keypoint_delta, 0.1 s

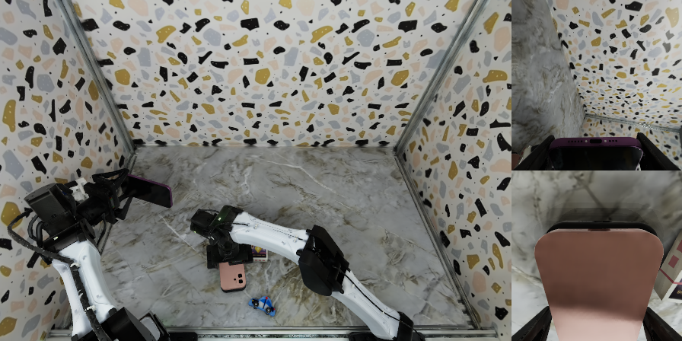R -65 854 358, 1 100 -1, 99 -1 14, 84. L -327 585 452, 37 24 90, 7 -97 23, 71. Camera 889, 1 76 65, 100 -1 0

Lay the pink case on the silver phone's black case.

R499498499497501500506499501 L500500500498516496501484504
